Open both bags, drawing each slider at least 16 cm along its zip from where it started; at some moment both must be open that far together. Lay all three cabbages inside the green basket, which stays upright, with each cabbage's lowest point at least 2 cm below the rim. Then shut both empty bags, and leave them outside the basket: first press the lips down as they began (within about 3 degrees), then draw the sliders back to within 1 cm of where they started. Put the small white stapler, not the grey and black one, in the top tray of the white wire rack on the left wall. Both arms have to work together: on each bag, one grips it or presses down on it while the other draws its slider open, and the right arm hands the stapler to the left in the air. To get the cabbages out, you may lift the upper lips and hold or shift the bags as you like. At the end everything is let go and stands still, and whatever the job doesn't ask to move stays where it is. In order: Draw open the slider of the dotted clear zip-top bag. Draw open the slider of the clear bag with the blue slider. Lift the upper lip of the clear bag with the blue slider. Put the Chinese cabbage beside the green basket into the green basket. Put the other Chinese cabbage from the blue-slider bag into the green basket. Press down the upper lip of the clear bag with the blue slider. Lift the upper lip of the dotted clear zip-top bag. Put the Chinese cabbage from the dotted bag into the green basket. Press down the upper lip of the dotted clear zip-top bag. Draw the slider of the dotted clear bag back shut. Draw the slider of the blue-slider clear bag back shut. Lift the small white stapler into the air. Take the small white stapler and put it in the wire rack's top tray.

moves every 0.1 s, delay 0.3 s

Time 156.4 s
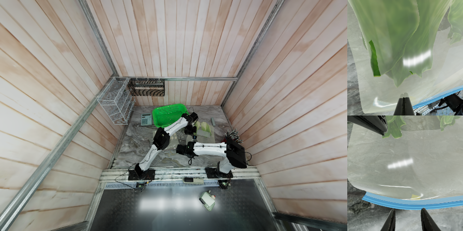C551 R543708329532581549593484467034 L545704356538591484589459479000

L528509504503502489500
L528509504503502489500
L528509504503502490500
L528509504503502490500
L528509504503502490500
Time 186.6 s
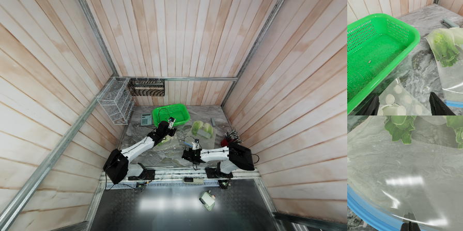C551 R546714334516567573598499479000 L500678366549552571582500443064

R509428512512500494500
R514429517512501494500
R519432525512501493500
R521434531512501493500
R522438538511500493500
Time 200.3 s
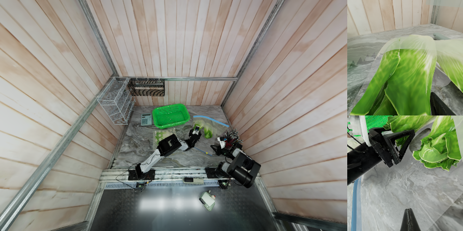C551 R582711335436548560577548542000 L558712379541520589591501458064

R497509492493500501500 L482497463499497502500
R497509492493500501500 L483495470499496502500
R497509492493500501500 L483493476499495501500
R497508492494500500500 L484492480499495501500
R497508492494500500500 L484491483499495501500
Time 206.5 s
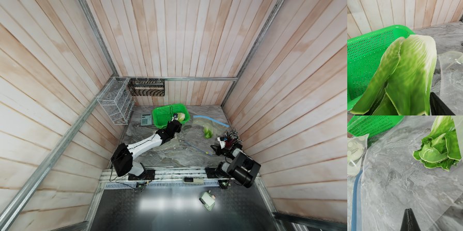C551 R582711335436548561576549542000 L506670374523549584597500474064

R497509492493501501500 L504506531493496503500
R497509492493501501500 L500509531492495503500
R497509492493500501500 L499510534491494504500
R497509492493500501500 L499508540491493503500
R497509492493500501500 L490511541490489503500
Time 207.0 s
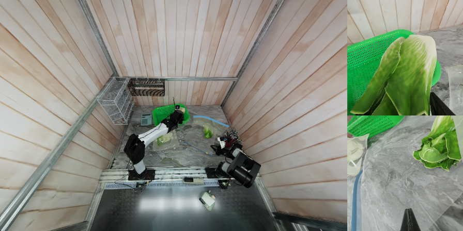C551 R582711335436548561576549542000 L509669388518554582598500479064

R497509492494500500500 L481515537488485503500
R497509492494500500500 L469516530487479503500
R497509492493500500500 L459518523486475503500
R497509492493500501500 L453526516486472504500
R497509492493500501500 L451532513486471504500
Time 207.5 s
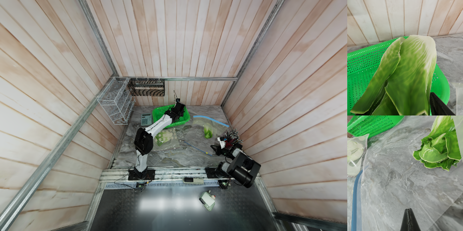C551 R582711335436548561576549542000 L508667406509559580600497491064

R497509492493500501500 L459545513487476505500
R497509492494500500500 L468554513487482505500
R497509492494500500500 L477547509490489505500
R497509492493500500500 L484545510491491504500
R497509492493500501500 L488540511494493503500
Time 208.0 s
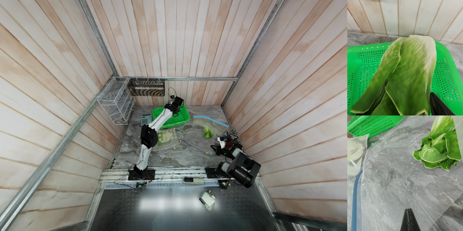C551 R582711335436548561576549542000 L497674414489569572598496518064

R497509492493500501500 L491541513494493503500
R497509492493500500500 L491536510495495503500
R497508492494500500500 L492532507496496503500
R497509492493501500500 L491527504497496502500
R497509492493501501500 L492527503498497502500
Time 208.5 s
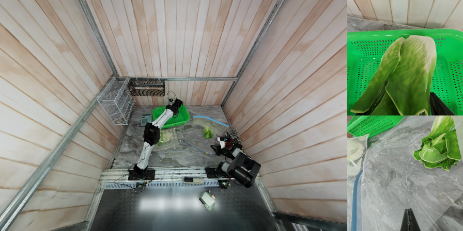C551 R582711335436548561576549542000 L495688418484573566597500524063

R497509492493500501500 L492526502497497502500
R497509492493500501500 L491524501497497503500
R497509492493500501500 L492520502498497502500
R497509492493500500500 L492523501498497502500
R497509492493500500500 L491525500497497503500
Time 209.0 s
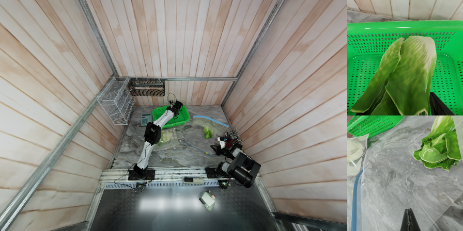C551 R582711335436548561577548542000 L495692419484574566597500524063

R497509492493501500500 L491522500497497503500
R497509492493501501500 L491519501498497502500
R497509492493500501500 L491519500498497503525
R497509492493500501500 L491518499497497503525
R497509492493501501500 L490515499497497503515
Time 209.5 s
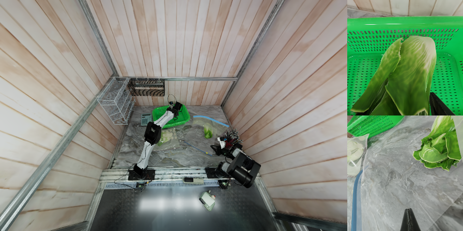C551 R582711335436548561577548542000 L495696419484573566597499524063

R497509492493500500500 L490514498496497503500
R497509492493500501500 L490515498496497504500
R497509492493500501500 L489515497496497504500
R497509492493500501500 L490515497496497504500
R497509492493500500500 L491514497496498504500
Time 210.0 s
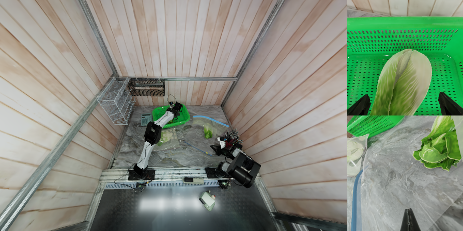C551 R582711335436548561577548542000 L495697420485573567597498525087

R497509492493500500500 L493513497496498504500
R497509492493500500500 L496510497497499503500
R497509492493501501500 L498504498
R497509492493501501500 L500497500
R497509492493500501500 L501495501
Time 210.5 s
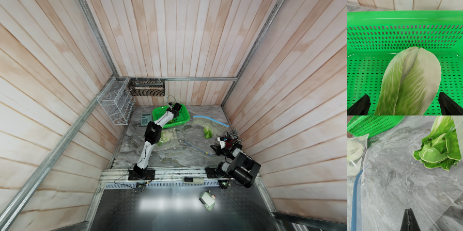C551 R582711335436548561577548542000 L493700419481574564596501527087

R497509492493500501500 L501495501
R497509492493500501500 L502495501
R497509492493500500500 L502495501
R497509492493500500500 L502495501
R497509492493501501500 L502495501
R497509492493501501500 L501496501
R497509492493500501500 L501496501
R497509492493500501500 L501497501
R497509492493500501500 L501497500
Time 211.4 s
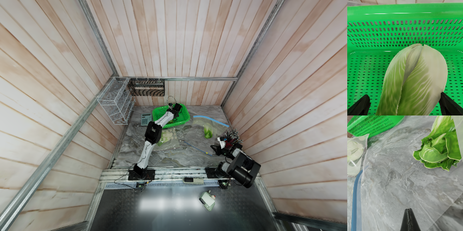C551 R582711335436548561577548542000 L492701419480575563596503527087

R497509492493500500500 L501498500
R497509492493500500500
R497509492493501501500
R497505493493500501500 L502485494
R496501493494500501500 L504471488
R496499494495500501500 L505465485
R495494495496500500500 L505454481
R496489497 L507449476
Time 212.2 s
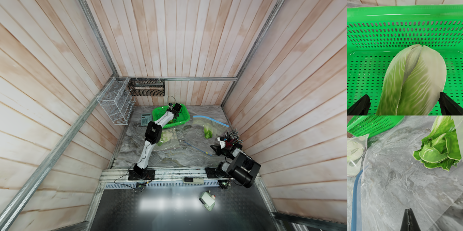C551 R582711335436548561576549542000 L492700418479575563596503528087

R496489499498500501500 L505458479
R498489498497500500500 L506469476503508500500
R499489497495499498500 L505480472505515500500
R500488495493499497500 L509487468507521500500
R500488494492498496500 L518484473511525498500
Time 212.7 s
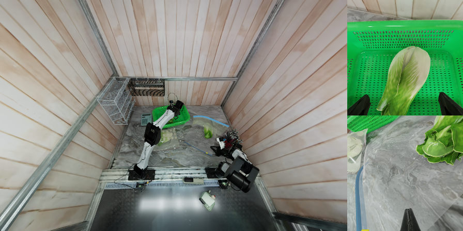C551 R581711333438553558578549540000 L495686413481574565596501526087

R501488494492498496500 L528482477514528496500
R500488494492498495500 L530485478514530495500
R500488494492499495500 L532487476514530495505
R500488494492499495500 L533487475514530495505
R501488498495500497500 L537487471514530495500
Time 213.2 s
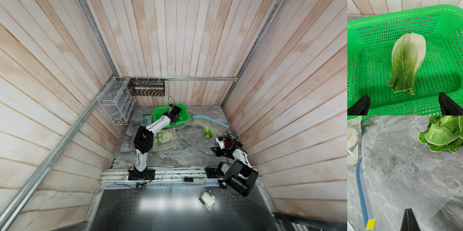C551 R581710329440564548580548536000 L495685398496570572600503502087

R501489501 L541488468514531496500
R501489505 L542490466513528495500
R500488507503501501500 L542492466511525494500
R500488507504500501500 L535492473509519494500
R500491507504500501500 L534493473508517494500
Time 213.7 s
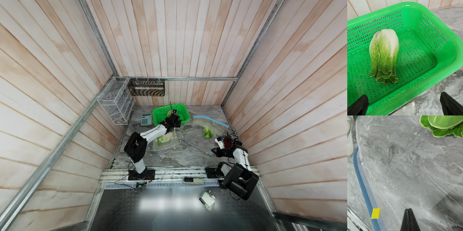C551 R581710325443572540582547532000 L504685385521561576596503471091

R501495507504500501500 L535495470508516494500
R500499506503500502500 L534497468507516494500
R500502506503500502500 L536498466506516494500
R499504505504500502500 L535497467506515494500
R499505505504500501500 L536498465507515493500
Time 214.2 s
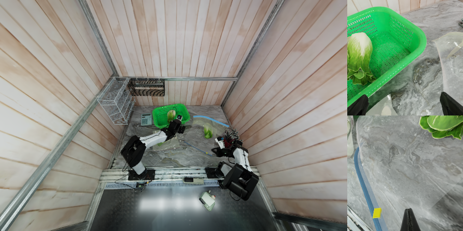C551 R581709326444572541583547532000 L516687373538555574588502453091

R498506504504500501500 L537499463507516493500
R499507503503500501500 L536499464507515493500
R499509502 L536498466507515493500
R499511501 L539502468506513494500
R500512500 L540508471506511495500
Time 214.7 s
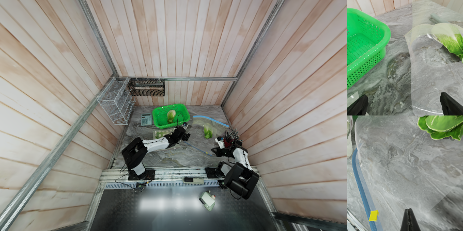C551 R581711327443571542582547533000 L528690360551551569580501440091

R500514499 L539514473505509496500
R500513498 L539517479504505497500
R501512497 L540514484505502496500
R501512495497500498500 L543510488505499495500
R501511495497500498500 L545508490505498493500
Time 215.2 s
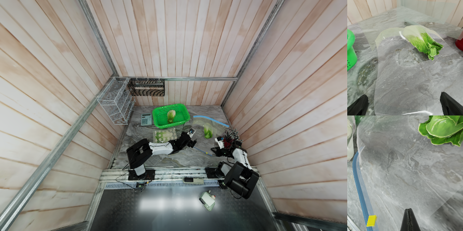C551 R581711328442568545581547535000 L542694348562545564571501430091

R501511495497500498500 L545508491504497493500
R501511495497500498500 L543509492504496493500
R501511495497500498500 L539513500504494493500
R501511494497500498500 L533515506505493493500
R501511494496500498500 L526516510505492493500
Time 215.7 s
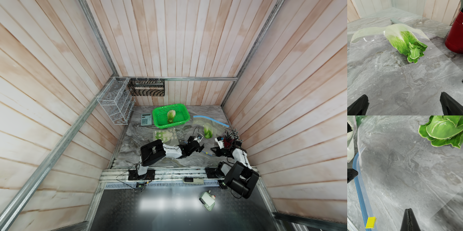C551 R581711329442567546581546535000 L557700343563541566571504430091

R501511494496500498500 L515510507504494494500
R501511494496500498500 L511507508504495494500
R501511494496500498500 L509506510504495495500
R501511494496500498500 L511510510504496496500
R501511493496500498500 L509511508503497497500
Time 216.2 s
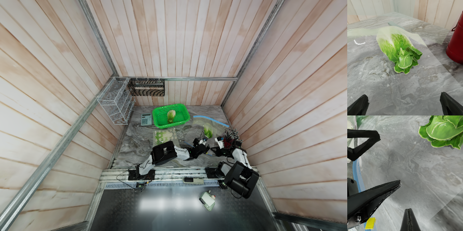C551 R581711329441567546581546536000 L568705345559534574577503437091

R501511493496500498500 L508510506503498497500
R501511493496500498500 L507510505502498497500
R501511493496500498500 L508509505503498497500
R501511493496500498500 L507509505502498498500
R501511493496500498500 L506509504502499498500
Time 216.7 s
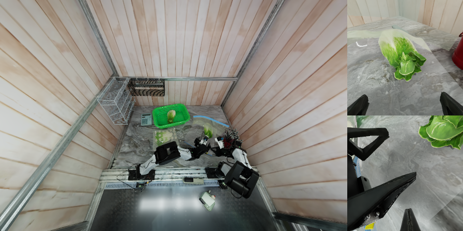C551 R581711329441567546581547536000 L571707348556530577580502441091

R501511493496500498500 L505508502
R501511493496500498500 L503507501
R500511493496500498500 L503506501
R500511493496500498500 L502506500
R501511493496500498500 L502506500
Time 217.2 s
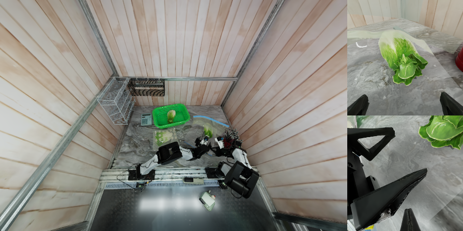C551 R581711329441567546581547536000 L573708350554527579582502443091

R501511493496500498500 L502507500
R501511493496500498500 L502507500
R501511493496500498500 L501504500
R501511493496500498500
R500511493496500498500 L501498500
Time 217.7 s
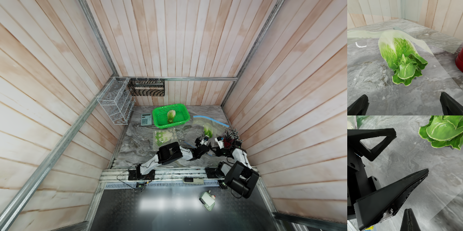C551 R581711329441566546581547536000 L573710350555527579582502443091

R501511493496500498500
R501511493496500498500
R501511493495500498500
R501511493495500498500
R501511493496500498500 L504499508
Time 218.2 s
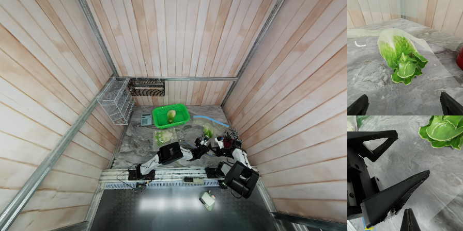C551 R581711329441566546581547536000 L573710350555526579582502443091

R501511493496500497500 L507498516
R501511493495500497500 L510498524499500501500
R501511493495500497500 L509503526498500503500
R501511493495500498500 L510511522498500505500
R502511493496500497500 L511517517498501505500
R502511493496500497500 L513522513499501505500
R502511493496500497500 L513524512500501504500
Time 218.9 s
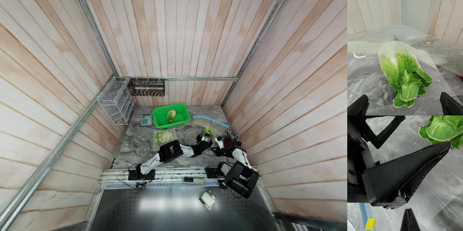C551 R581711329441566546581547536000 L577705359555523580583499444091

R501511493496500497500 L513522514501501503500
R501511493496500497500 L511518517
R502511493496500497500 L511513519
R501511492495500498500 L510509520501501501500
R501511493495500498500 L507508513500501502494
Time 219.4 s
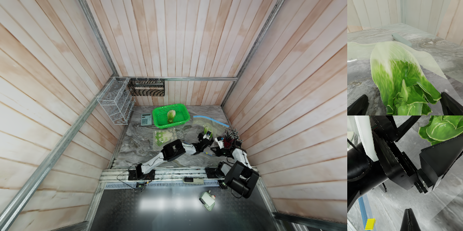C551 R581711329441566546581547536000 L583712365555523580582501443091

R501511493496500497500 L503510505499501503494
R502511493496500497500 L501511499499501504488
R502511493496500497500 L501510498499501503488
R501511493495500498500 L500510498499501503488
R501511493496500497500 L500510498499500503488
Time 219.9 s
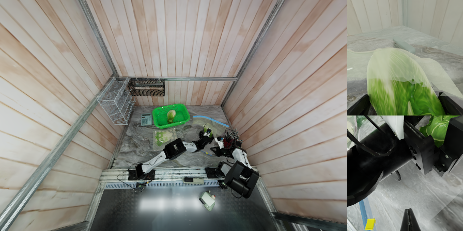C551 R581711329441566546581547536000 L585712371555521581582500443084

R501511493496500497500 L500510498499500503488
R502511493496500497500 L499509498499500503488
R501511492495500498500 L499508498499500503494
R501511492495500498500 L499508498499500502494
R501511493496500497500 L499507498499503502494
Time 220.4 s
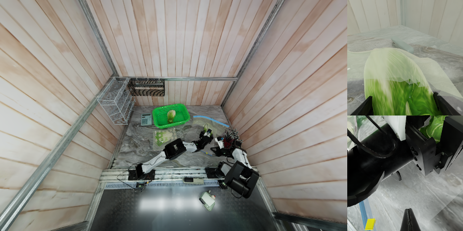C551 R581711329441566546581547536000 L586712371556521580582500443072

R501511493496500497500 L499505499499507502504
R502511493496500497500 L498503498499510502500
R501511492495500498500 L498502499499513502500
R501511493495500498500 L489501489498511503500
R501511493496500497500 L481501479498508504500
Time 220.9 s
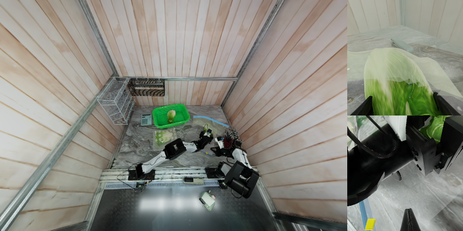C551 R581711329441566546581547536000 L586712371558520579581501441072

R502511493496500497500 L474502471498505504500
R501511493495500497500 L473502468499503504500
R501511492495500498500 L474501468499502503500
R502511493496500497500 L476500469499501503500
R502511493496500497500 L479499473499500503500
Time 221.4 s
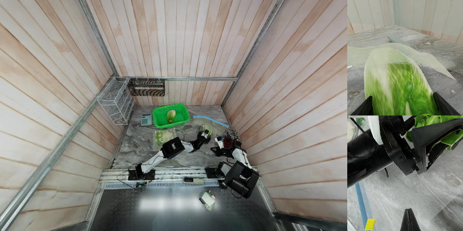C551 R581711329441566546581547536000 L580712367564521574576500434072

R501511493496500497500 L482498477
R501511493496500497500 L485497480
R501511493496500497500 L486496483
R501511493495500498500 L488496485
R502511493495500498500 L488495487
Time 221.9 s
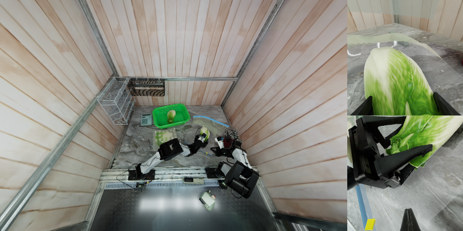C551 R581711329441566547581546536000 L572712357565521573575501434072

R502510493495500498500 L489495487
R502510492495500497500 L489494487
R501510492495500497500 L489493487
R501510492495500497500 L491493490
R501510492495500497500 L493493492
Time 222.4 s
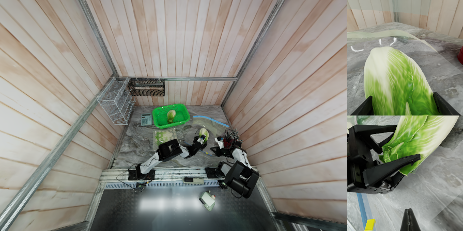C551 R581711329441566547581547536000 L570712354565522573575502434072

R502511492495500497500 L495493494
R502511492495500497500 L495493495
R502511492495500497500 L495492495
R501510492495500497500 L495492495
R501510492495500497500 L496493496
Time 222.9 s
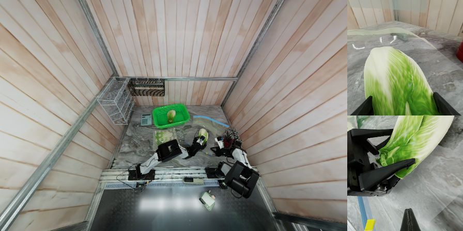C551 R581711329441566547581547536000 L569712353564523573575503433072

R502510492495500497500 L498494498
R502511492495500497500 L500494500
R502511492495500497500 L501494500
R502510492495500497500 L501493501
R501510492495500497500 L501493501
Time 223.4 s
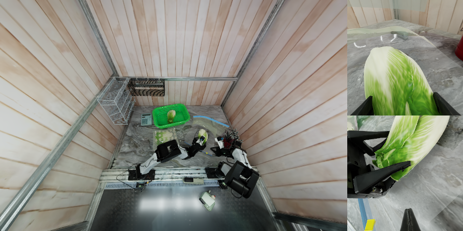C551 R581711329441566547581547536000 L567712351564524573575503433072

R501510492495500497500 L501494501
R502510492495500497500 L501494501
R502511492495500497500 L501494501
R502511492495500497500 L501494501
R501510492495500497500 L501494501
R501510492495500497500 L493488490498502500500
R502510492495500497500 L484482480496503502500
R502511492495500497500 L485483480496503502500
R502511492495500497500 L486478478496504502500
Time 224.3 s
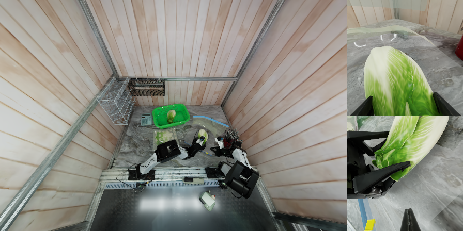C551 R581711329441566547581547536000 L566711351564525573575503434072

R501510492495500497500 L484479478495504503500
R501510492495500497500 L484486482495504504500
R502510492495500497500 L485478486495503503500
R502511492495500497500 L485473490495502503500
R502511492495500497500 L481472490494502505500
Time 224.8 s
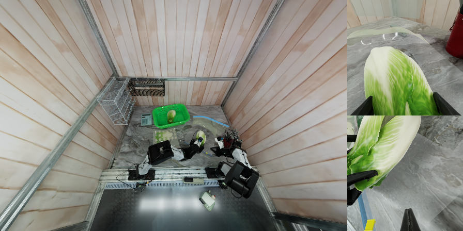C551 R581711329441566547581547536000 L559704343564531570573503431071

R500505493495500497500 L478469492494502505500
R499500493495500497500 L476471495493502506500
R498496493495500497500 L475478497493502507500
R496492493494501499500 L470487504494497507500
R495487495495501501500 L465492513495492506500
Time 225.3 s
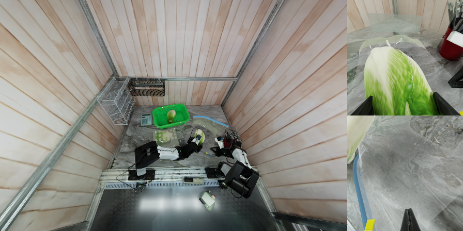C551 R581711329441567546581546536000 L551687339565536567572501430071

R494483498497501502500 L463495518495489505500
R493477502 L460497523496487504500
R493472506503502502500 L459496526497486503500
R492469508504503502500 L457496528497485503500
R493475508504503502500 L469498521498489502500
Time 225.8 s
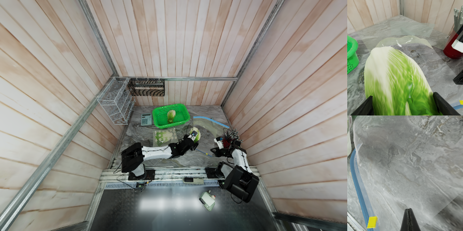C551 R580711326444572541583545533000 L540680340560542568575501434071

R491473509504504502500 L469497520499489502500
R490469510505506501500 L467497521498488502500
R488463512507507499500 L460494526498486502500
R492468512506507500500 L469494522499488501500
R492468512506509501500 L470493522499488501500
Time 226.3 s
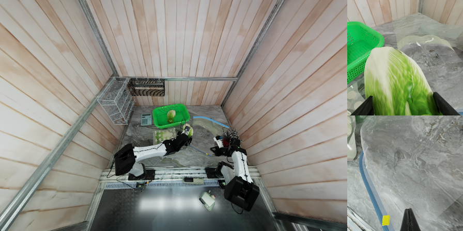C551 R577705326447574541585543532000 L526677348548546575584501446071

R492468513505510500500 L470494523499488502500
R490463515508509499500 L464492528499487502500
R491458518509510498500 L467487536499488501500
R493457520510512498500 L474484541498490501500
R495462519509512499500 L484483538499493500500
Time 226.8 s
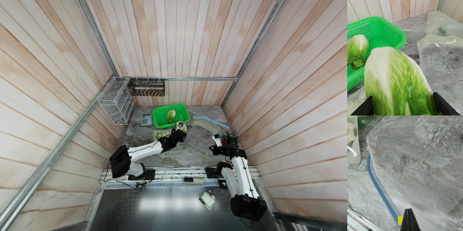C551 R573698326453576546588537529000 L514676355537548579591501458071

R496462519510513500500 L498489540497499501500
R496462519510513500500 L507499541495503503500
R494460519511511500500 L511503545494506504500
R493458520512511500500 L512502547494507503500
R494460520511511500500 L514500547494507503500
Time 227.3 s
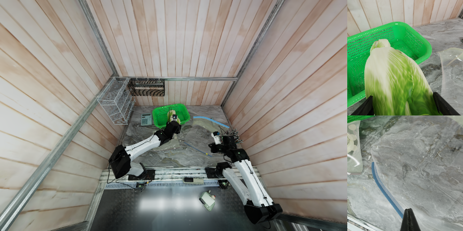C551 R570689329464577552593528522000 L504670371525550583596500470071

R493460520511511500500 L515500547495508502500
R495466517510509502500 L513502533496507502500
R495466516509509502500 L511505532495507503500
R494465514509509502500 L512504536495506503500
R490461514510508502500 L514502547495506503500
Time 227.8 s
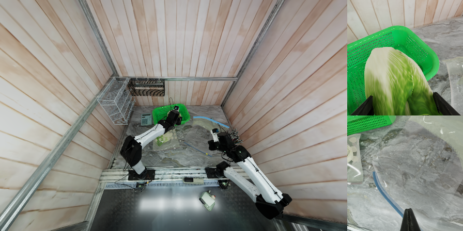C551 R567681332473577558596521518000 L507670387527555579595500467071

R492468512508507503500 L509504536496505502500
R496467512508508503500 L512509533493503503500
R496464513508509502500 L517511532491502504500
R492459514508508502500 L523509541491500504500
R492452517509510500500 L520521539489498504500
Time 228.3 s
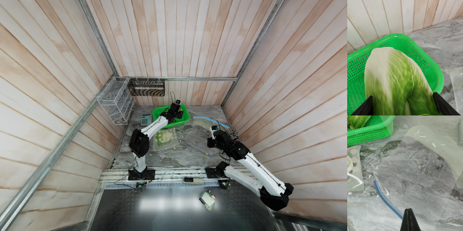C551 R566675335481575564598515512000 L510669400529559575593500464071

R495448519510512498500 L516535535486496505500
R497454516509511499500 L508539524486496505500
R501454516509512499500 L500548518487497505500
R503455516508512498500 L492555512488498506500
R502450516509511498500 L492552513490498504500
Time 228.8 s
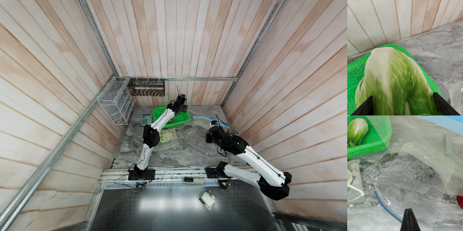C551 R562661341493571570600506503000 L522669417527565571594500465071

R503450521509511498500 L495552518492499503500
R505455523507511497500 L498553521493499502500
R506462521506510498500 L500547518494500501500
R509473528502507500500 L499541512496500500500
R513483534497504502500 L498535507497500500500
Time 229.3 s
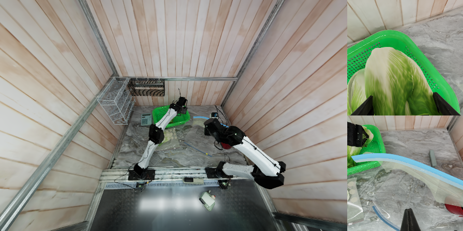C551 R562648347506567574600499492000 L520683420521573565594502467071

R512488538495501504500 L498528506
R500491526496496505500 L500506509502500497500
R494493521497493506500 L502496511504500495500
R492491520498493507500 L501499510503501496500
R495489523499495507500 L500502509503501496500
